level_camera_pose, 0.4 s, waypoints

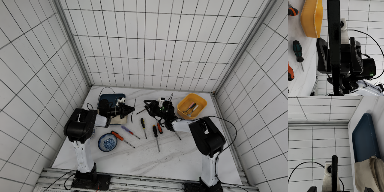R 24 701 554, -75 15 65, 12 99 -9, 50. L -63 699 511, 98 1 18, 0 -100 5, 5. Camera 857, 1 74 67, 100 -2 0
R506675388425515565512599491050 L484675378598501518500400505005

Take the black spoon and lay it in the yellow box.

R499674387422502562500600497050 L484673377598500518500400502000
